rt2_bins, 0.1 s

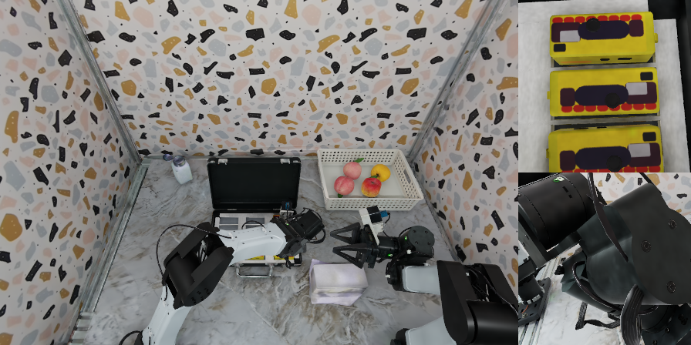R 245 -154 198, 11 99 0, 93 -11 -35, 59. L 340 -27 47, 57 3 -82, 0 -100 -4, 81. Camera -126 47 873, 67 0 -74, 1 -100 0

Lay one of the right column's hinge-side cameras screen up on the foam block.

0 128 128 128 128 128 128 92 129 128 127 128 128 128 36
